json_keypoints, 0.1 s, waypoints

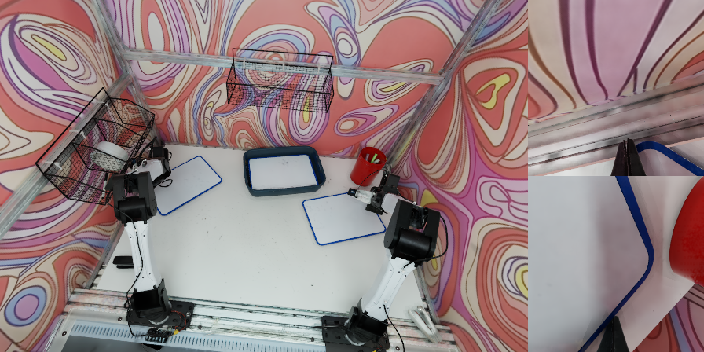R 495 -456 12, 55 -19 -81, 77 -25 58, 0. L 463 549 20, 2 73 -69, 95 -22 -21, 0. Camera -116 -9 881, 63 3 -78, 8 -100 3
{"right": {"points": [429.1, -433.3, 110.0, 487.6, -453.6, 6.7, 503.0, -458.5, 18.3]}, "left": {"points": [461.0, 462.0, 102.3, 472.4, 546.8, 17.6, 453.4, 551.2, 21.8]}}

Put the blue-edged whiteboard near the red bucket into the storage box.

{"right": {"points": [420.4, -418.1, 105.8, 472.9, -434.4, -1.4, 489.2, -439.2, 9.2]}, "left": {"points": [467.1, 478.2, 107.1, 481.6, 568.7, 29.0, 462.1, 572.1, 31.9]}}
